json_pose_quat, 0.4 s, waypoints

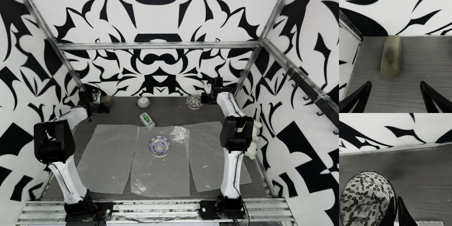R 590 -296 122, 56 17 -81, 1 -98 -20, 5. L 568 385 94, 72 8 -69, 4 -100 -7, 88. Camera -55 -56 800, 62 -1 -78, -1 -100 0
{"right": {"position": [0.590, -0.296, 0.122], "rotation": [0.095, -0.952, 0.026, -0.290], "gripper": 0.005}, "left": {"position": [0.568, 0.385, 0.094], "rotation": [0.043, -0.920, -0.005, -0.390], "gripper": 0.088}}

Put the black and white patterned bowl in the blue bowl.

{"right": {"position": [0.593, -0.294, 0.127], "rotation": [0.101, -0.949, 0.023, -0.298], "gripper": 0.000}, "left": {"gripper": 0.089}}
